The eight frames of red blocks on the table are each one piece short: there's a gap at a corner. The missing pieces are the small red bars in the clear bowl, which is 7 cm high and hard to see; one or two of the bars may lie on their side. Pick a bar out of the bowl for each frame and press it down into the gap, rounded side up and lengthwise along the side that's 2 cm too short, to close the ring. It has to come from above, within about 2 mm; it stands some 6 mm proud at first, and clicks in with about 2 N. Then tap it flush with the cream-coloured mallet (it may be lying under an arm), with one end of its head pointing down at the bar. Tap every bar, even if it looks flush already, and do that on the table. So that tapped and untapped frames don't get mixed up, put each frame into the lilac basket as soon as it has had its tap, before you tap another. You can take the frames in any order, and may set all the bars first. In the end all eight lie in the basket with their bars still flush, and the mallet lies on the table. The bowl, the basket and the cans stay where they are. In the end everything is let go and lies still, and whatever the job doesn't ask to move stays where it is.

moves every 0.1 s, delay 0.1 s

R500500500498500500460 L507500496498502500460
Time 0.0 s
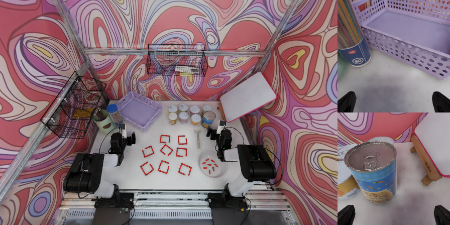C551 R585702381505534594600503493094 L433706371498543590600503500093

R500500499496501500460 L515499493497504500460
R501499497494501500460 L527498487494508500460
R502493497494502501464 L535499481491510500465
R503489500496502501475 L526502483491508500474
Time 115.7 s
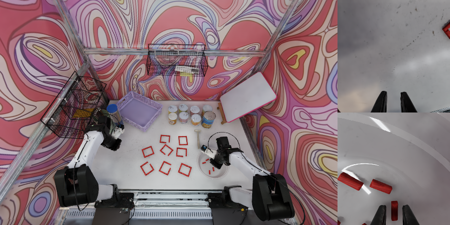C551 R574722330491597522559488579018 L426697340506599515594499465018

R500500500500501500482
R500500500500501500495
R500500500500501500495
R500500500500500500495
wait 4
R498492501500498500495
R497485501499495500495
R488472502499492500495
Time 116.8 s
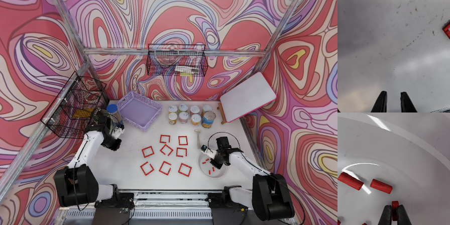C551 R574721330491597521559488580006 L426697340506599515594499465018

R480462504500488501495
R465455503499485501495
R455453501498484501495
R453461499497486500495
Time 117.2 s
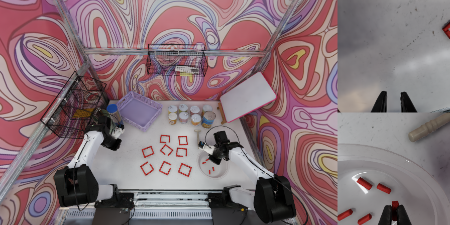C551 R567710334487597522549487586006 L426697340506599515594499465018

R458472497495490500495
R464481495494492499495
R478488495495496498495
R475491499497495499495
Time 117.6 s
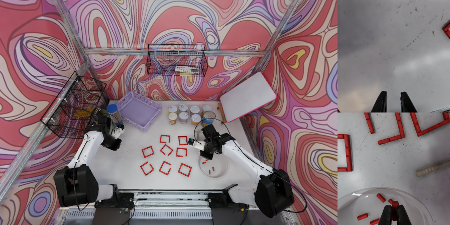C551 R553701335483597518535489593006 L426697340506599515594499465018

R469494501497494499495
R459494504498491499495
R470494504499494499495
R475504503500494500495
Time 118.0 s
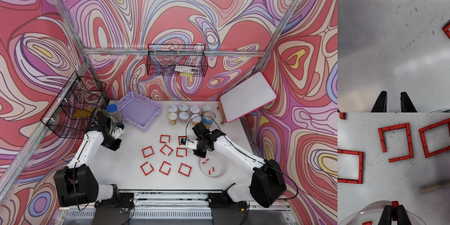C551 R542700335483598513527492596006 L426697340506599515594499465018

R475515503500493500495
R471521505500491500495
R474517505500492501495
R482515506501494502495
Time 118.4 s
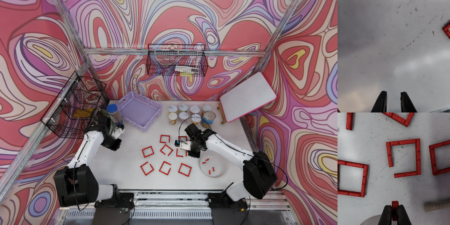C551 R535705336483598510520494598006 L426697340506599515594499465018

R487513506503495502495
R489516503502494502495
R492518500501494501495
R494517498500494500495
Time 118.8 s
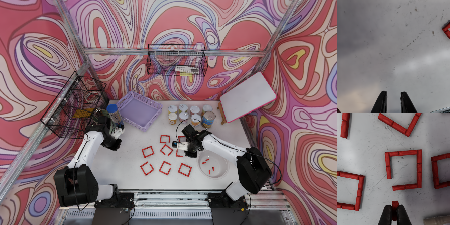C551 R532710337482598510517493598006 L426697340506599515594499465018

R494513499501495500495
R494511499501495501495
R494511498500496501495
R495512498500496500495
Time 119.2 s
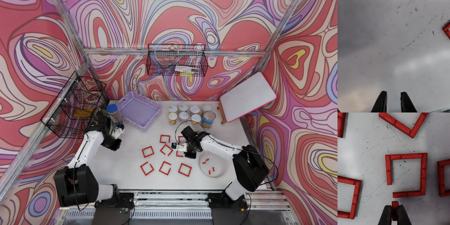C551 R531713338481598510514492599006 L426697340506599515594499465018

R495512497499496500495
R496509497500496500495
R497506496500496500495
R497503496500497500495
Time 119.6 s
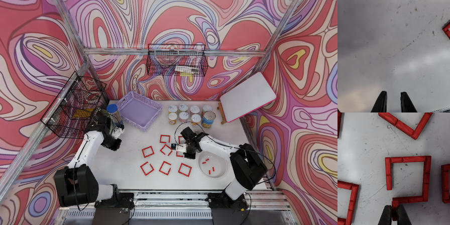C551 R531716338481598510513493599006 L426697340506599515594499465018

R497503496
R497503496
R498502496
R499502496
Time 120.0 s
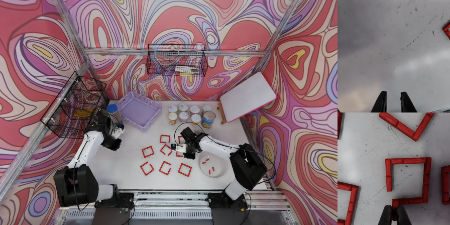C551 R530716338480598510512492599006 L426697340506599515594499465018

R500502497
R500502498
hold
hold
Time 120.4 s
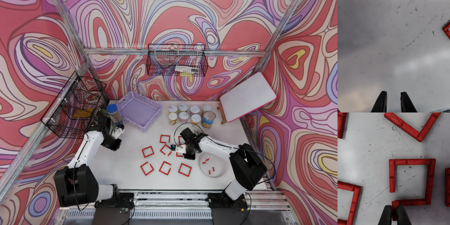C551 R530717337480598509510493599006 L426697340506599515594499465018

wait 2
R500503500
R499506500
R499507499500499500495
R499505500
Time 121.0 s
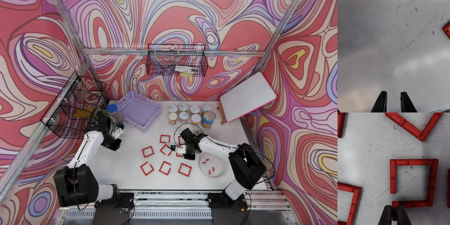C551 R530718337481598509510493599006 L426697340506599515594499465018

hold
hold
hold
hold
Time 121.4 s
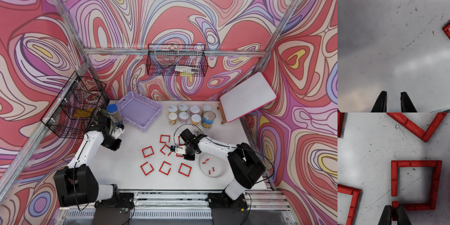C551 R530719337481598509509493599006 L426697340506599515594499465018

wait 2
R500501501
R500503501
R500504500
R500504500
R501504500
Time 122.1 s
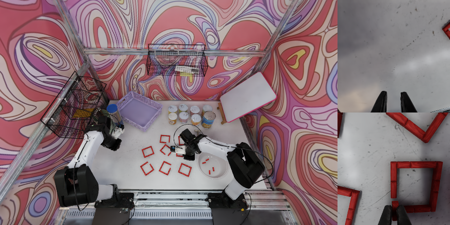C551 R530719337480598509509493599006 L426697340506599515594499465018

R500502500
hold
hold
hold
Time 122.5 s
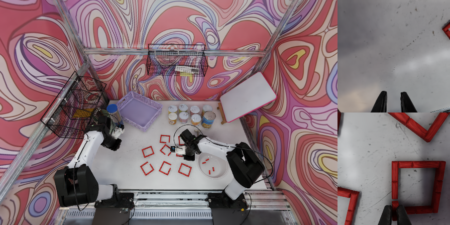C551 R530720337480598509509493599006 L426697340506599515594499465018

R500495500500500500514
R500490500500500500511
R499487501500500500508
R497484502
R496484504
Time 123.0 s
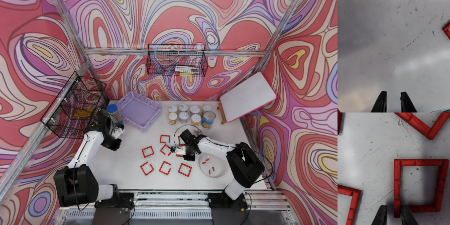C551 R530720336481598508509494599017 L426697340506599515594499465018

R496486504
R497489502
R497489502
R497489503
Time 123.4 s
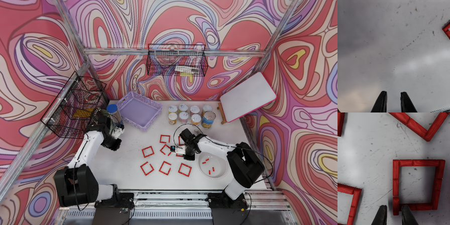C551 R530719336482598507509494599017 L426697340506599515594499465018

R497492503502500501484
R498495502502501501484
R499500501
R500503501
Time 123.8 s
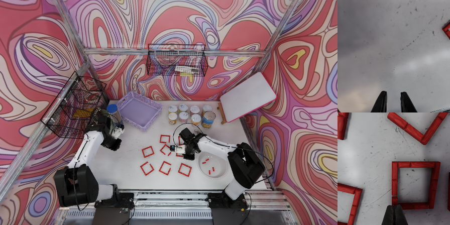C551 R529717337481598508508493599000 L426697340506599515594499465018

R500506502
R501509502
R503514499500501499500
R506519495498501498500
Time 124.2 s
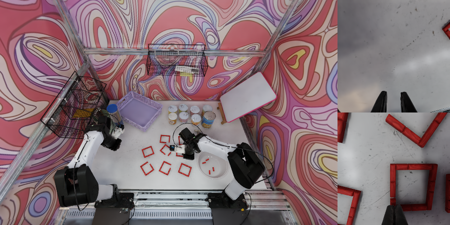C551 R529717337480598509508492599000 L426697340506599515594499465018

R510523491496501496500
R513526488494501494500
R516530485492501492500
R519534482491501490500
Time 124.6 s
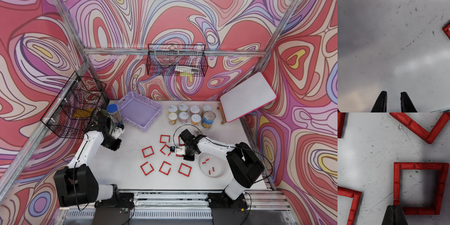C551 R529720336481598508508493599000 L426697340506599515594499465018

R519533482491501491500
R519531482491501491500
R508513494497501497500
R498497504502501502500
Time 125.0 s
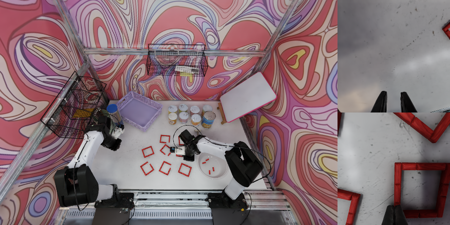C551 R530721336481598508508494599000 L426697340506599515594499465018

R499498504
R499499503
R499500503
R499499503
R499499503
R499500503
R499499503
R499500503
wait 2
R502501498
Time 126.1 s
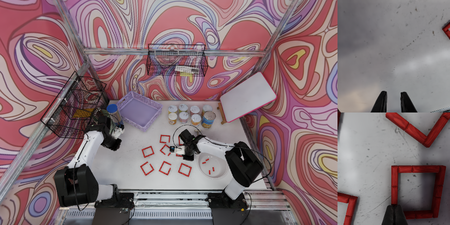C551 R529721337480597509508492599000 L426697340506599515594499465018

R502501497
R502501497
R502501498
R502501498
R502501498
R502501498
R502501498
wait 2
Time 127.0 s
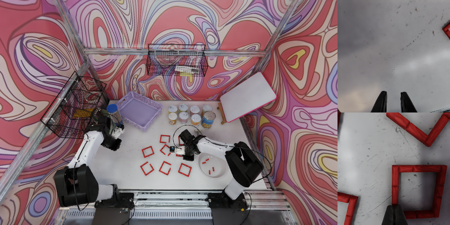C551 R529721337480598509508492599000 L426697340506599515594499465018

hold
hold
R500495500500500500519
R500490500500500500519
R501481500500498500513
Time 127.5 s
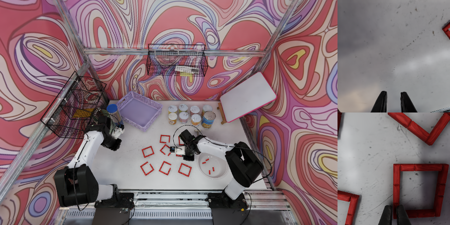C551 R529721336480598509508493599012 L426697340506599515594499465018

R500472502501496500500
R505457503502492500500
R511447503503488500500
R530448499502483498500
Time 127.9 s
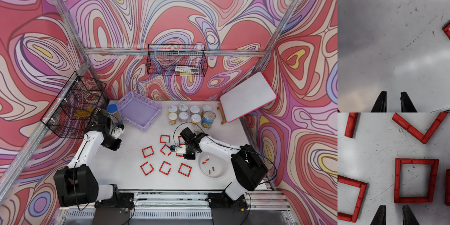C551 R530712336480598508506493600018 L426697340506599515594499465018

R545454494501480497500
R551474490500479496500
R549489487499478496500
R544499487499478497500
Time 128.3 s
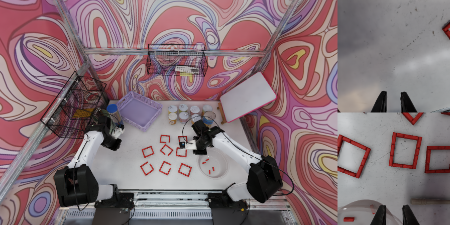C551 R543698337479597510494489599018 L426697340506599515594499465018

R541513487499478497500
R538519488499478498500
R533521491500479498500
R521515495501482499500
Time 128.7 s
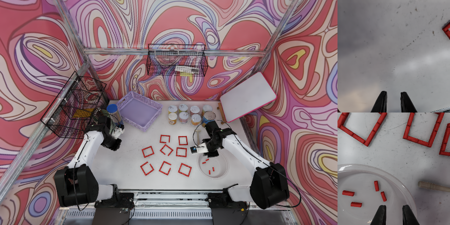C551 R558702333481598505479491597018 L426697340506599515594499465018

R512515499503484500500
R507516502504486501500
R507518503503488501500
R506516504503490501500
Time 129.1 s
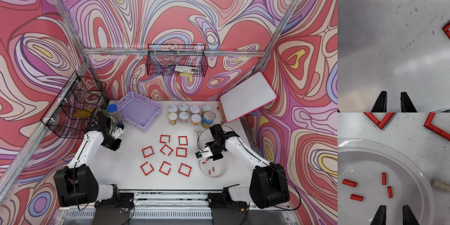C551 R563707331481598503467491594018 L426697340506599515594499465018

R504514505503491501500
R503513504502492500500
R503512503501493500500
R503512503500494500500
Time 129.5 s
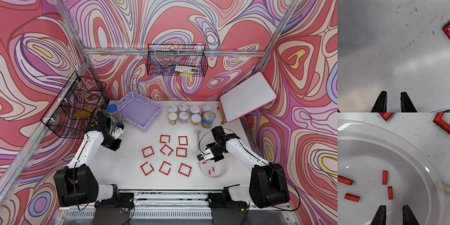C551 R565710331480598504461488591018 L426697340506599515594499465018

R503513502499495500500
R503513501499495500500
R502510501499496500500
R501508501499497500500
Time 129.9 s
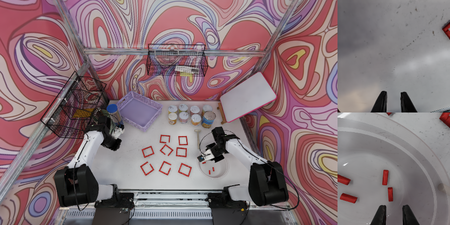C551 R565713332480598504458487590018 L426697340506599515594499465018

R501506501
R501506500
R501506500
R501505500
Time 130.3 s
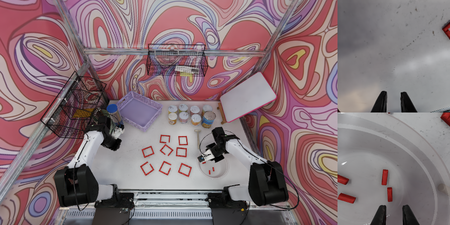C551 R566713332480598505457487589018 L426697340506599515594499465018

R501504500
hold
hold
hold
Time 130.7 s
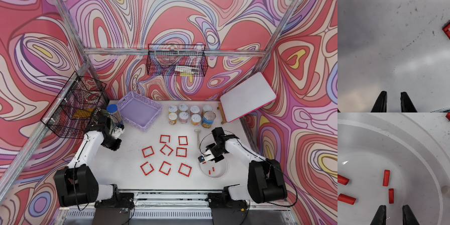C551 R566714332480598503456488589018 L426697340506599515594499465018

hold
R500505502501500500500
R500510503502500500500
R500509502
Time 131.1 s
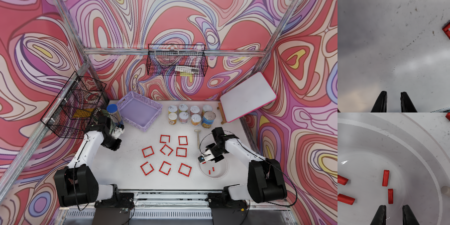C551 R566715332480598503455488589018 L426697340506599515594499465018

R500510501
R500509502
R500510500
R500508500
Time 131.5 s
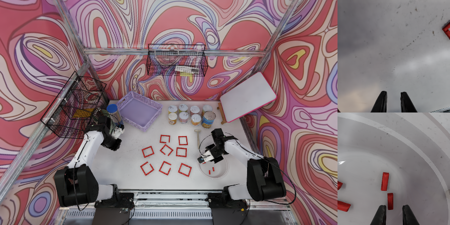C551 R566718332480598504455487589018 L426697340506599515594499465018

R500507500
R500507500500500500500
R501508498
R501508497498500500500
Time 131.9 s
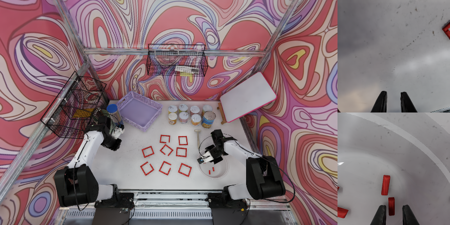C551 R566720332480598504455487589018 L426697340506599515594499465018

R501505497
R500503498
hold
hold
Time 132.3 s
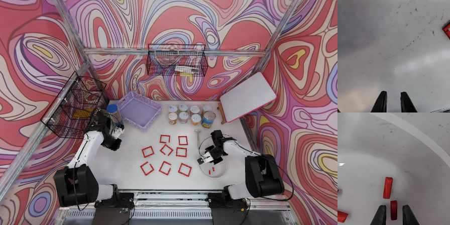C551 R566722332480598503455488589018 L426697340506599515594499465018

hold
R500501498
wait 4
R500500500500500500482
R500500500500500500482
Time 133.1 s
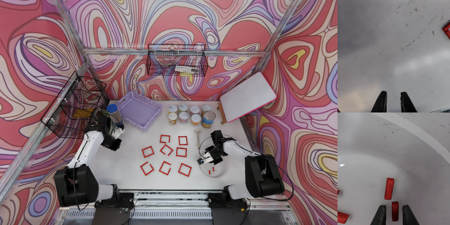C551 R566722331480598503455488589012 L426697340506599515594499465018

R500500500500500500495
R500500500500500500495
R500500500500500500495
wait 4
R499492500
R499484501500502500495
R495469503500504500495
R491455506501506500495
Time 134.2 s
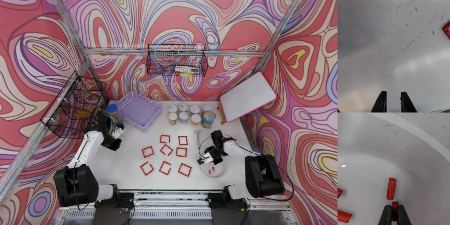C551 R566721331480598501456490589006 L426697340506599515594499465018

R479444513501510500495
R467442513499512499495
R463454512497513498495
R465469510495515497495
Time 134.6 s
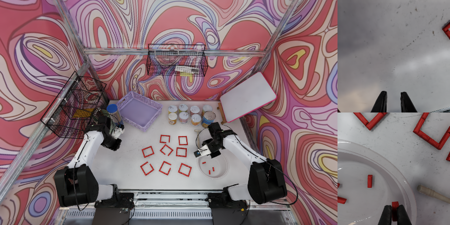C551 R557704337478597507460484590006 L426697340506599515594499465018

R470482510494516497495
R481489507495513496495
R478490512498512497495
R473491515499511497495
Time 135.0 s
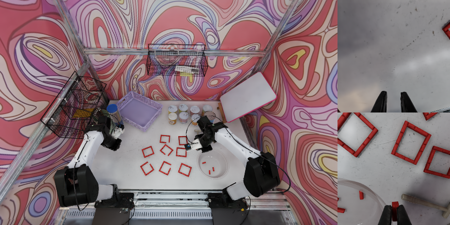C551 R547699340479598504469489594006 L426697340506599515594499465018

R464492520500511498495
R473493517501510498495
R473496517501510498495
R470498519501511498495
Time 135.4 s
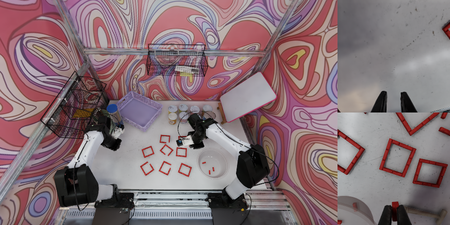C551 R537698344481598504475492597006 L426697340506599515594499465018

R462500523501510498495
R471499518502509499495
R472501518502509499495
R470503520502510499495
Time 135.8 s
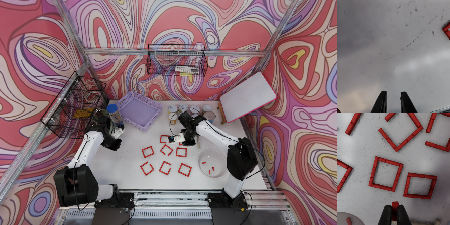C551 R527700348482598503481494598006 L426697340506599515594499465018

R461506525503510499495
R470506519503508499495
R472508518503509499495
R470509520503510500495
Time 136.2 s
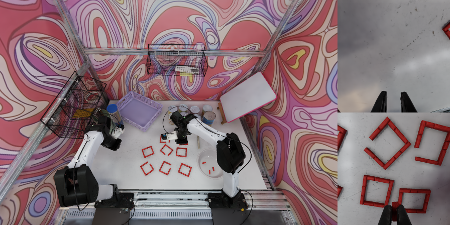C551 R517703352484599503487495599006 L426697340506599515594499465018

R465512523503511500495
R471512518503509500495
R478513514503509500495
R483511513504509500495
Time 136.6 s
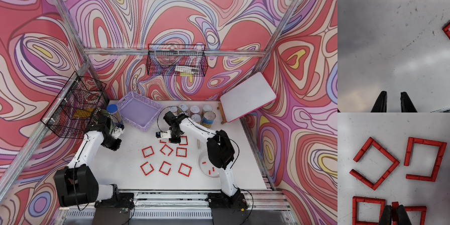C551 R509709356485599503495496600006 L426697340506599515594499465018

R484510515504508501495
R484510514504507501495
R486508513504506501495
R487505512505505501495
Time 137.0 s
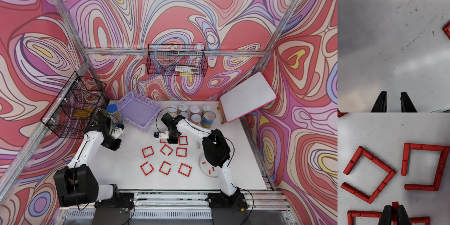C551 R506714358486599503501497600006 L426697340506599515594499465018

R487503511505505501495
R487503511505504501495
R487504511504504500495
R488505511504504500495
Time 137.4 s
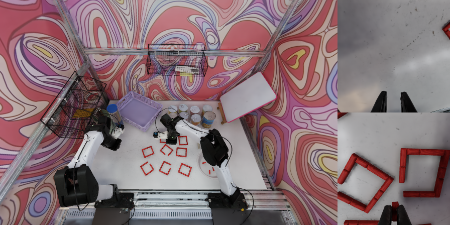C551 R504716359486599504504497600006 L426697340506599515594499465018

R490502510504503500495
R492499508504502500495
R492497508504502501495
R492497508504502501495
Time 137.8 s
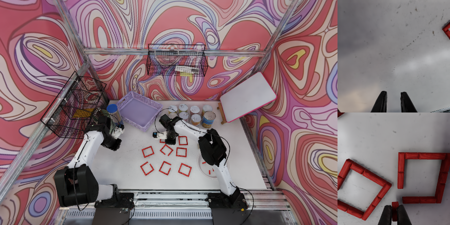C551 R503718359486599504506497600006 L426697340506599515594499465018

R493497508504501501495
R493497508504501501495
R494498507504501500495
R496499504
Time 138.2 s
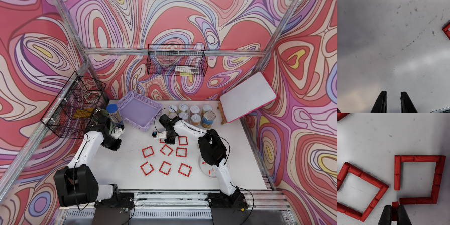C551 R502717360486599506507495600006 L426697340506599515594499465018

R498500502
hold
hold
hold
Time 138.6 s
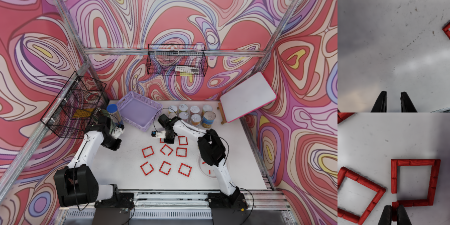C551 R501717361486599508508493599006 L426697340506599515594499465018

hold
R500503500
R500506501
R500508500
R501507500
R502505499
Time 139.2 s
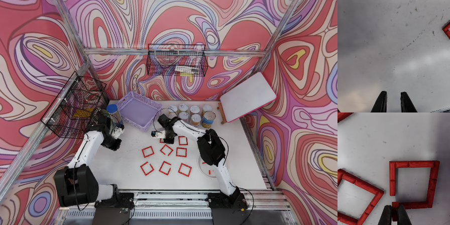C551 R501718362486599509508492599006 L426697340506599515594499465018

R503504498
R503504497
R503504497
R503504497
R503504497
R503503498
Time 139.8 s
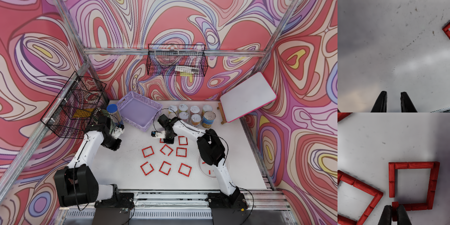C551 R501718362486599509508492599006 L426697340506599515594499465018

R502502499
R500500500
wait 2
R500501500
R499502501
R500504501
R500505500
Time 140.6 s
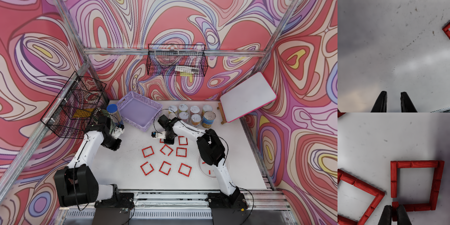C551 R501719361486599508508493599006 L426697340506599515594499465018

R500505499
R500504499
R500503499
R500502499
